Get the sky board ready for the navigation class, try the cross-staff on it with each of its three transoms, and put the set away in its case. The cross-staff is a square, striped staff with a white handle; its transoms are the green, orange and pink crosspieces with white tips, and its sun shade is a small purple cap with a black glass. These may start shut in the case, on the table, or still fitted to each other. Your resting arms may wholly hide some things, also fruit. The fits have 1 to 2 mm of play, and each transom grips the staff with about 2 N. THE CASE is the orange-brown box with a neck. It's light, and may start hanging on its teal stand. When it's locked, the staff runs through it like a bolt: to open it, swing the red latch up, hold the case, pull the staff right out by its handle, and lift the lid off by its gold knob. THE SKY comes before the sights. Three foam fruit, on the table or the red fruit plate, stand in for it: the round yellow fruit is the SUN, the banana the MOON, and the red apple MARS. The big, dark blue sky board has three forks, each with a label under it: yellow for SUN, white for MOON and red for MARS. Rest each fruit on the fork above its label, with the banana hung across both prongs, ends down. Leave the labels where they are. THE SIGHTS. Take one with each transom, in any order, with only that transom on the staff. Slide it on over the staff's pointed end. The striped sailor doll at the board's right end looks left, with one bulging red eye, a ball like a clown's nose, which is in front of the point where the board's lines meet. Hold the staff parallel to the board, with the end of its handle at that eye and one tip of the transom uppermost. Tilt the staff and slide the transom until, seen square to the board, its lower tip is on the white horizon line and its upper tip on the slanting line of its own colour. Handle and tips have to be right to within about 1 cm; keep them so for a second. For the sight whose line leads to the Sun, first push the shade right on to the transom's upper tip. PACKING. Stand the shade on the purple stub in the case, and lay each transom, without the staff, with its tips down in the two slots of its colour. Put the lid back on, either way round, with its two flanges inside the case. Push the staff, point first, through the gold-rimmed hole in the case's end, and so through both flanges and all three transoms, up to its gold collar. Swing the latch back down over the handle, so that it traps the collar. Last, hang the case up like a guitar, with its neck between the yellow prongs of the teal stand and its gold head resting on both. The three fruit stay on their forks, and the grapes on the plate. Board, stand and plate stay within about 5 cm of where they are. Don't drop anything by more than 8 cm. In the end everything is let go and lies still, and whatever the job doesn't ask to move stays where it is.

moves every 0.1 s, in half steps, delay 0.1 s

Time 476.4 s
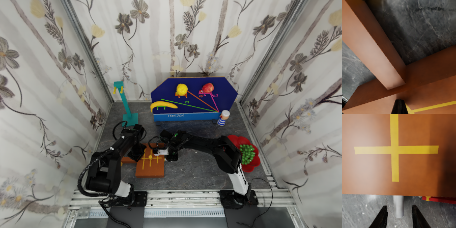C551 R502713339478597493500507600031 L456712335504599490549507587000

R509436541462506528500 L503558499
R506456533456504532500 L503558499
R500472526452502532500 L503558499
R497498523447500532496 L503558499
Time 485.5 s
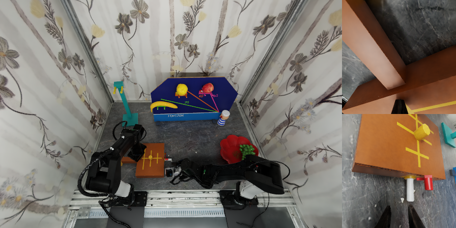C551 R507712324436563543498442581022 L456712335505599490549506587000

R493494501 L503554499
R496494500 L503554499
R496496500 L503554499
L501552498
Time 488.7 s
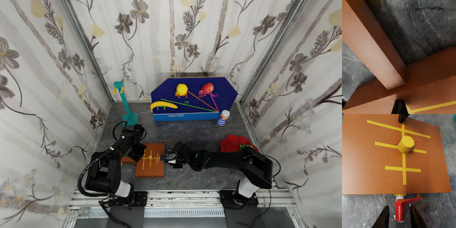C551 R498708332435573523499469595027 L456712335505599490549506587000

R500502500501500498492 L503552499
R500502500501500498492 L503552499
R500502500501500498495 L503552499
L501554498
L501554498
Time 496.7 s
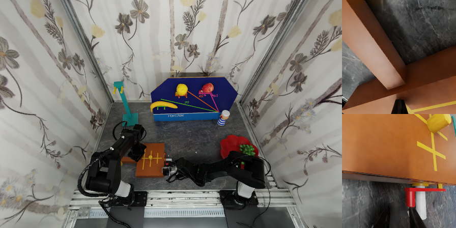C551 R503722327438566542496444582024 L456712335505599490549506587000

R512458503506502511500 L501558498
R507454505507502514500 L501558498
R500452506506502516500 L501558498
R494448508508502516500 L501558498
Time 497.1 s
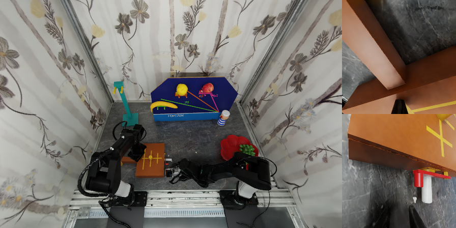C551 R509722325441569541494445583024 L456712335505599490549506587000

R490446509509502519500 L501560498
R487442510509502519500 L501560498
R485446511509502521500 L501560498
R479448513509502521500 L501560498
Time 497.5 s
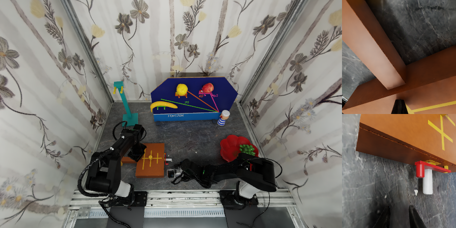C551 R511721324441570541493445584024 L456712335505599490549506587000

R475450513510502522500 L501560498
R474452515510502522500 L501558498
R474450515510502522500 L501558498
R471450516510502522500 L501558498
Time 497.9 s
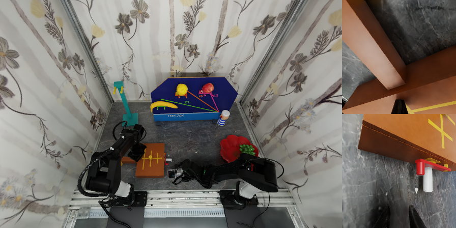C551 R512721324441570541493446584024 L456712335505599490549506587000

R471450516510502522500 L501558498
R474456515509502519500 L501558498
R479466513507502514500 L501556498
R485476509504502510500 L501556498
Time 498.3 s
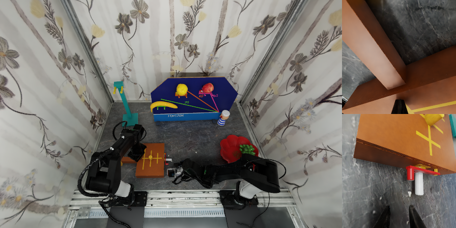C551 R510717325437565542497443582024 L456712335505599490549506587000

R489484506504500506500 L501556498
R493490506 L501554498
R496494505 L501554498
R497496503 L501554498
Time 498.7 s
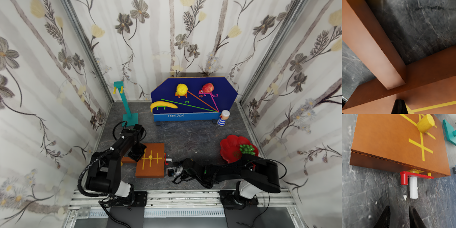C551 R508716325435563543498442582024 L456712335505599490549506587000

L501554498
L501552498
L501552498
L501552498
L501552498
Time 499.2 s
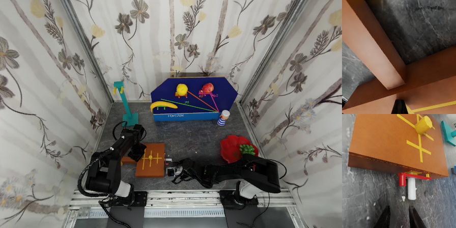C551 R508715326435562543499442581024 L456712335505599490549506587000

L501552498
L501552498
L501552498
L501552498
L501552498
L501552498
L501552498
L501552498
L498512504
L497470507
L498438510
L498406514499506502500
L507404514502518501514
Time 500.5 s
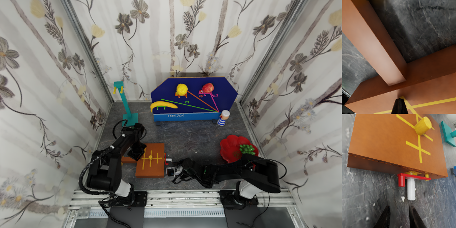C551 R508715326435562543498442581024 L457708336504599487549509587000

L512422503503532499506
L516444487502544501508
L522452488504550502500
L525454497508554501515
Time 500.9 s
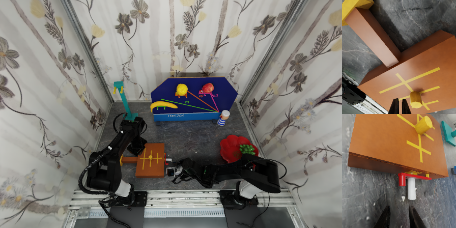C551 R508715325435563543498442581024 L459698337503599486562509578010

L522456505511554500511
L519462506513554501517
L519466506513554501511
L521472507513556499516
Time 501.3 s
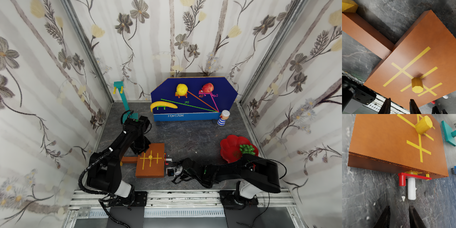C551 R508715325435563543498442581024 L463695336501599487579508560031

L522474509515556500511
L523480512516556498513
L525484513516556498508
L524490515516552498508
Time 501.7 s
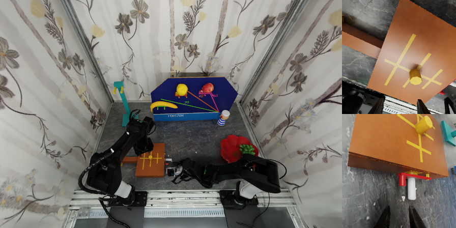C551 R508715325435563543498442581024 L466695335499599488591506541046

L523494518518548499500
L520496519519542497500
L516500518516536498500
L515502517516534498500
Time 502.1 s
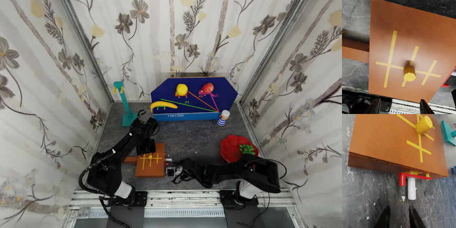C551 R508715325435563543498442581024 L469695335497599490598505521051

L516502518516534498500
L516502518516532498500
L512496518514522497500
L507494518514514497500
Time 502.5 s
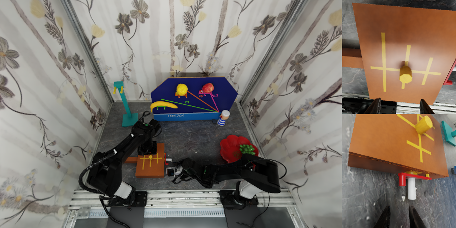C551 R508715325435563543498442581024 L471697335497600492600504507051

L506492518514510497500
L506492518513508499500
L504490517512506498500
L505490515512506498500
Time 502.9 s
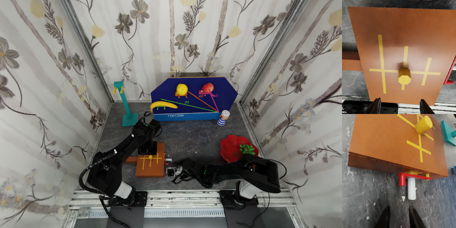C551 R508715325435563543498442581024 L471697335497600492600504504051

L505490515512504498500
L504490510510502498500
L503494508
L500498504
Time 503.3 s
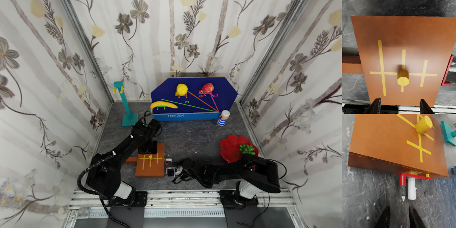C551 R508715325435563543498442581024 L472696337497600497600503502051

hold
hold
hold
L503524499501500498500
L505544498503502499500
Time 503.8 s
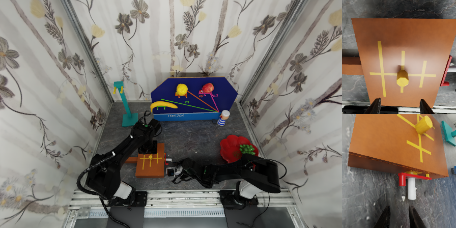C551 R508715325435563543498442581024 L472696337498600499600502502051

L505556498503502497500
L506542500
L508532508506500496500
L510528508506500496500
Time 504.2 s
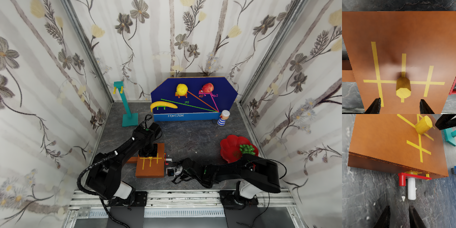C551 R508715325435563543498442581024 L472703336498600498600502501051

L507530505
L504528502
L504524502
L502524501
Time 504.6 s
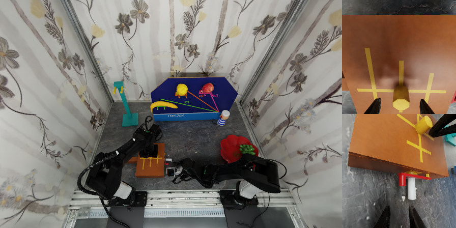C551 R508715325435563543498442581024 L472707337499600501600501501051

L503526499
L501528498
L501524498
L499518497
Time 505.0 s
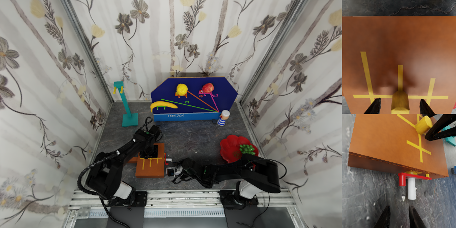C551 R508715325435563543498442581024 L473709337500600502600500501051

L500514496
L498514495
L499514493
L499512493
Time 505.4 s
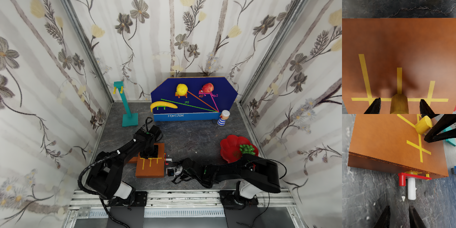C551 R508715325435563543498442581024 L473710338500600502600500501051

L498510495
L500506496
L501504498
hold
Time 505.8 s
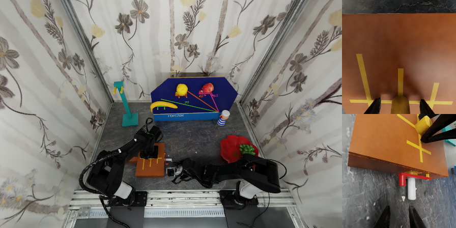C551 R508715325435563543498442581024 L473711337499600501600501501051

hold
hold
hold
L500498500500500500460
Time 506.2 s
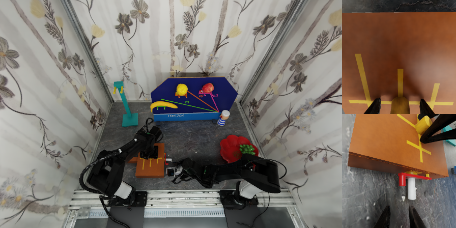C551 R508715325435563543498442581024 L473711337499600500600501501051

L500498500500500500460
L500500500500500500466
L500500500500500500479
L500500500500500500479
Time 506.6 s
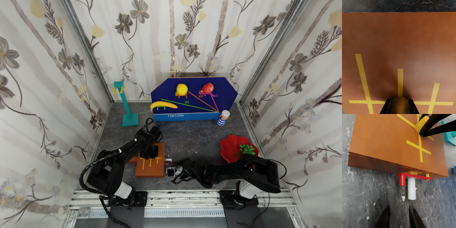C551 R508715325435563543498442581024 L473711337499600500600501501022

L500500500500500500479
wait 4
R519472506 L500472500
R537444509 L498444499
R554418512499500502537 L492426508506504507490
R562410513500500500537 L485418515512510512490
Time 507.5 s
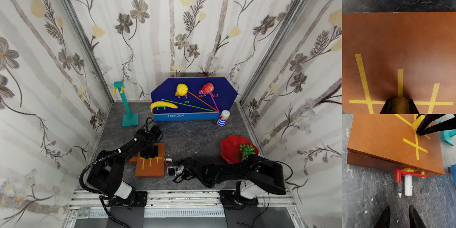C551 R510709326435561545500441581033 L473709337498600500600502501022

R565432506496496494540 L473426523520518519490
R565448499494494489535 L462434528523524527490
R549466497494494489524 L463446526522522525490
R530486491496494490507 L460446533525524528490
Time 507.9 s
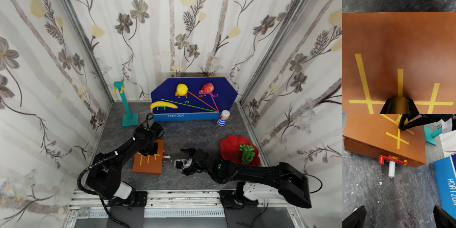C551 R520693330434559547504440580094 L470701340489599507599512494022

R514504488495492491500 L457442541531528530490
R508510490497494492500 L453436550535532534490
R505504493497494497500 L451432555540534539490
L450432562542536539490
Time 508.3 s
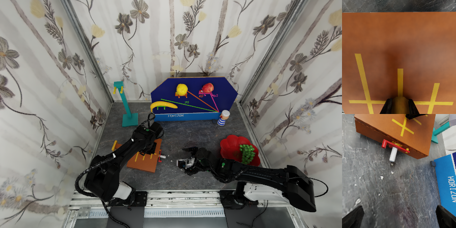C551 R522694329436562545500442581094 L464697343477596518595526483022

R501496498 L450434563544536540490
R501496498 L446440562543536542490
R498494499 L444444561543534542490
R498492499 L445442564543534542490
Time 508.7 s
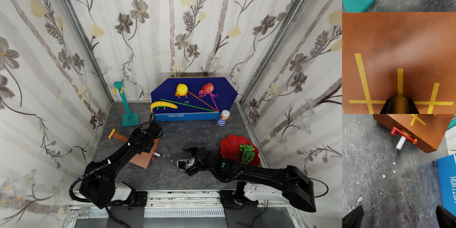C551 R522695328436563543498442582094 L459693348468588534586542472022

R497494501 L446438571547532544490
R499494502 L446434573549532542490
L447432575551530543490
L449428576552530541490
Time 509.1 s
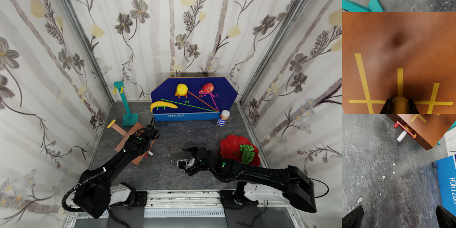C551 R522694328435563543498442582094 L451692354461576552569561462022

L453422582554530542490
L454420583557530541490
L458414584559530540490
L458408584562532539490
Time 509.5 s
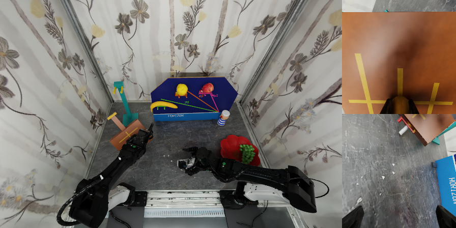C551 R522694328435562543498442581094 L444693359459562567550576459022

L464400587565532536490
L469398585567536537490
L470400581565538536490
L472404577564540538490
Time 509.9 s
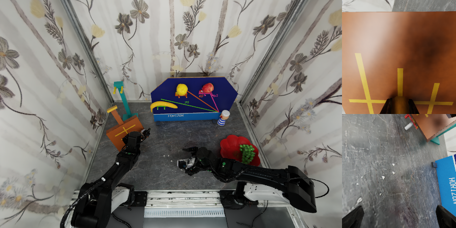C551 R522694328435562543498442581094 L437692366462546580534587466022

L473406575562540539490
L480406568561540541490
L486408559557538539490
L491410546553532535490
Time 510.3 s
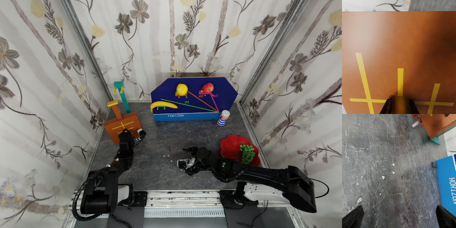C551 R522694328435562543498442581094 L431691374470529591518595476022

L496410540545526528490
L501412533541518521490
L500414530539514516490
L498414532538510514490
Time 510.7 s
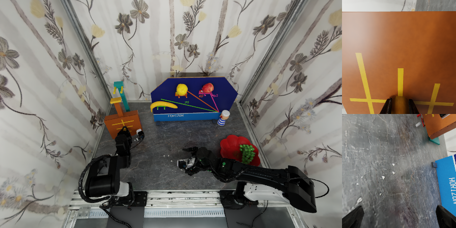C551 R522694328435562543498442581094 L429691379478520596506598481022

L493414532536508513490
L492412534536508513490
L493414532534506512490
L494414526533504509490
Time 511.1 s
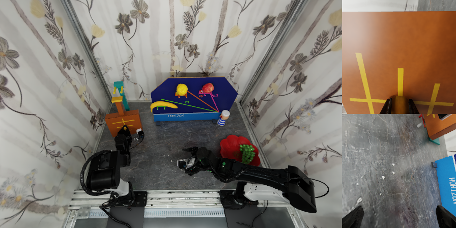C551 R522694328435562543498442581094 L429691381481517597504598483022

L494414519533504509490
L495414517534504508490
L495414517534504508490
L495414517532502507490
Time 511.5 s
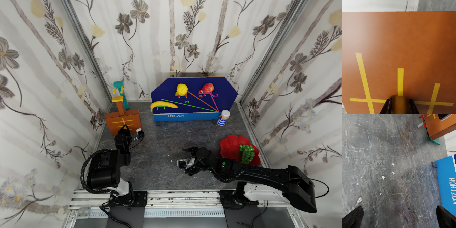C551 R522694328435562543498442581094 L429691382481517597503598483022

L495416517532502507490
L496420514530502506490
L499430508528502505490
L500442504524500504490
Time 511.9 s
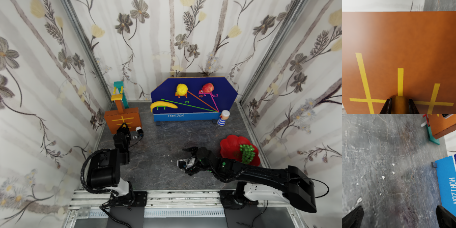C551 R522694328435562543498442581094 L428687384482513597502599487022

L501452503520500504490
L501452503520500504490
L503450493518500503490
L504450484518500503490
L506452481516500503490
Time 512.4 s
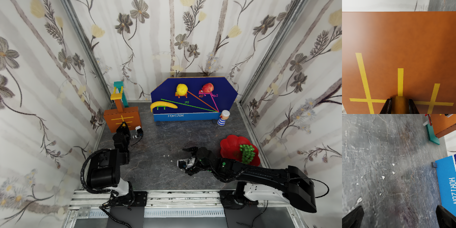C551 R522694328435562543498442581094 L428683384482508598501600492022

L507478479508500501490
L506506490503500499490
L505522498501502498490
L503524508503502499490
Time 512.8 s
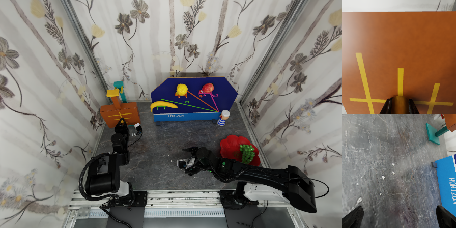C551 R522694328435562543498442581094 L428672383482494598498600506022

L503526514503502499490
L506518518506502500490
L506504522511502500490
L504498517509500499490
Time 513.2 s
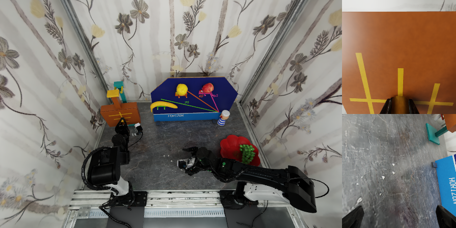C551 R522694328435562543498442581094 L428674385482489598498599511022

L506500511
L506508502
L506518502
L503524503492500499490
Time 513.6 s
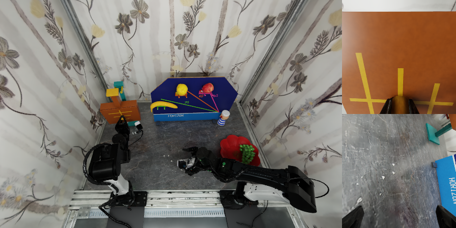C551 R522694328435562543498442581094 L428670386483483597497599517022

L505526504492500499490
L503526503490500498490
L501524503492500499490
L499518502494500500490
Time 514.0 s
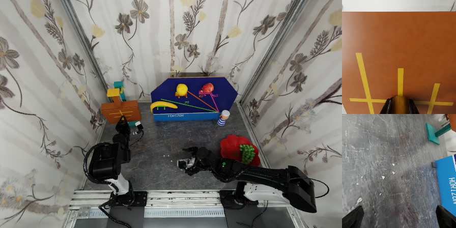C551 R522694328435562543498442581094 L429671387484484597497599516022

L497518501494500500490
L498514499
L498510499
L498508499
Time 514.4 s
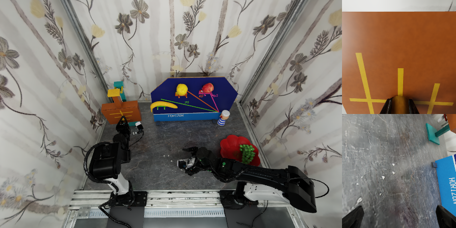C551 R522694328435562543498442581094 L429673387484485598497599515022

L498508499
L499506497
L501504498
hold
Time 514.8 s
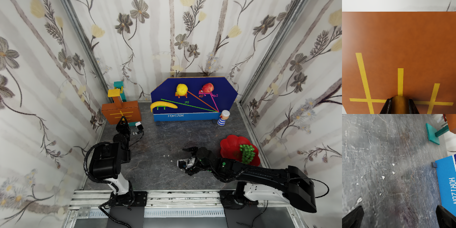C551 R522694328435562543498442581094 L429673387484486598497599514022

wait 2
L499510502496498498490
L498516506493498497490
L497522507490498498490
L496524509490498498490
L495520511490498498490
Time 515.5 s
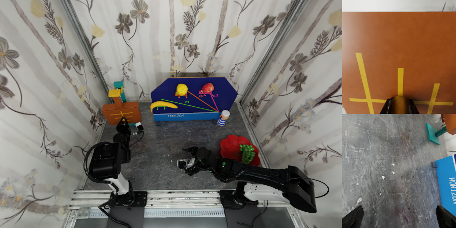C551 R522694328435562543498442581094 L429676387484490598498600510022

L495518511493498497490
L496516514493498497490
L496512516494498498490
L496504514
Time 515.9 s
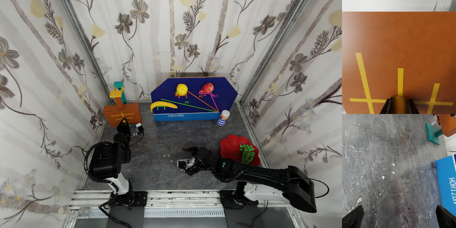C551 R522694328435562543498442581094 L429680388484496599499600504022

L497496512
L497490512
L497486512
L497486512
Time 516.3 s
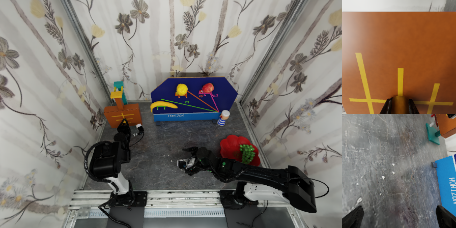C551 R522694328435562543498442581094 L429681388483498599499600502022

L497486512
L498486510
L498492504
L502496501
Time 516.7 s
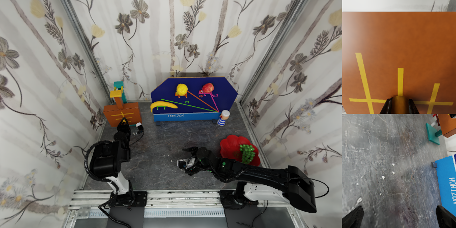C551 R522694328435562543498442581094 L428680389483496598499600504022

hold
hold
hold
hold
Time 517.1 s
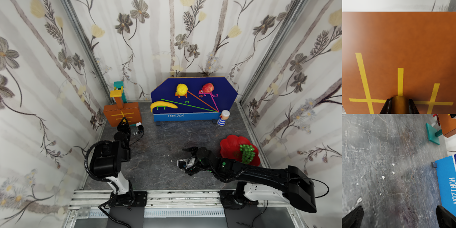C551 R522694328435562543498442581094 L429680389483496598499600504022

hold
L498498506
L497498512
L497498518
L496500520
L497500518
L497502518
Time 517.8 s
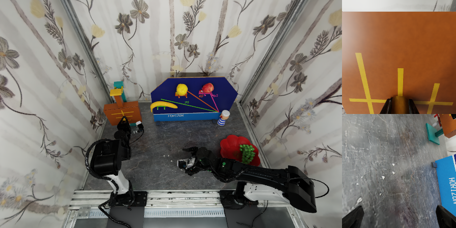C551 R522694328435562543498442581094 L428680392483495598499600505022

L497502512
L496504514
L498506514
L496504514
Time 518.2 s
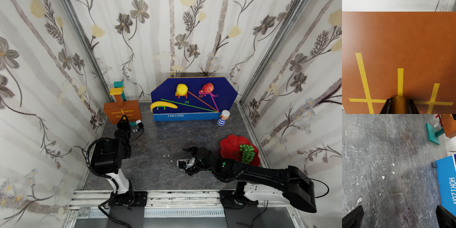C551 R522694328435562543498442581094 L428679394483495598499600505022

L499506508
L499506502
L499506502
L499506502
L499506502
